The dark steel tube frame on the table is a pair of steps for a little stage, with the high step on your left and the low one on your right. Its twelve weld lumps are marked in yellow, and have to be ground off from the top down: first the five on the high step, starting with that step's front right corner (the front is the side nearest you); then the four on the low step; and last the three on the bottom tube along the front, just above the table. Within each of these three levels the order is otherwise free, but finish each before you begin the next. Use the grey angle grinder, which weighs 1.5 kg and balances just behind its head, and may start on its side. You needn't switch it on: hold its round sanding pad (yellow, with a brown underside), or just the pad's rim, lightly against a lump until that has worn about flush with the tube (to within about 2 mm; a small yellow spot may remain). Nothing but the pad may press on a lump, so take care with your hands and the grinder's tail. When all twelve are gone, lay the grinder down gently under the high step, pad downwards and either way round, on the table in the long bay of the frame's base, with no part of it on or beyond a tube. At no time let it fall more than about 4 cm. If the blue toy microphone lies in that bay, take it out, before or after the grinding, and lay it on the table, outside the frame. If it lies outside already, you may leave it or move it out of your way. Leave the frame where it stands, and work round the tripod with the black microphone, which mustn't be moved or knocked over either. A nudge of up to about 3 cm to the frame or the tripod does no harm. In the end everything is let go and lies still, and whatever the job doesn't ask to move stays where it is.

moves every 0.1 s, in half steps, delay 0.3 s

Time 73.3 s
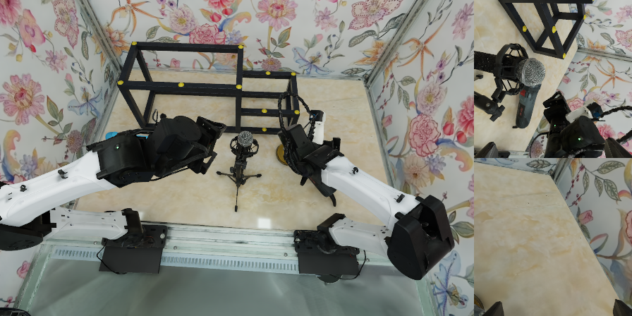C562 R573667359559543568580458457081 L492636336555555562532417545080

R530468559508504537500 L587498503520496489500
R536464562510504537500 L589508503521496491500
R539462565512502536500 L586510501521494493500
R541462565512502536500 L584506500521494493500
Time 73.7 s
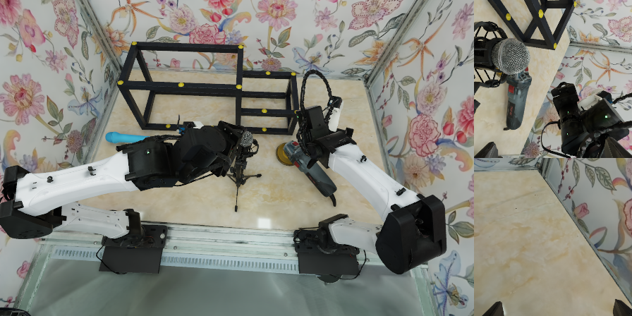C562 R582664366562549562578470446081 L505637335558550565532413538080

R520470551510496528500 L556498502517494492500
R519470549512494526500 L555496500519494492500
R529470549514496526500 L561492497520494489500
R547462555517500529500 L578506491521494493500
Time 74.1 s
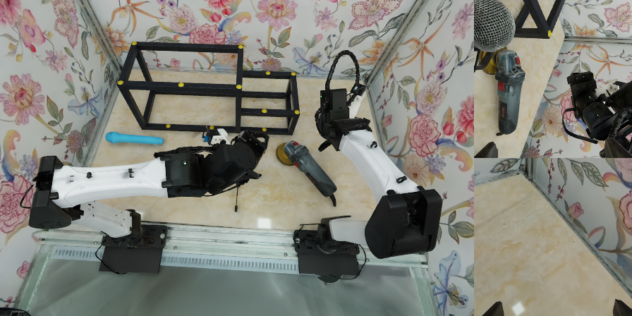C562 R594661373562555556574482436081 L519643334558545568532411532080

R529464547515496523500 L560504495515494495500
R518466543515492521500 L557502498517492492500
R517468539515492519500 L557498498518492490500
R528466543517496519500 L572508492521492491500
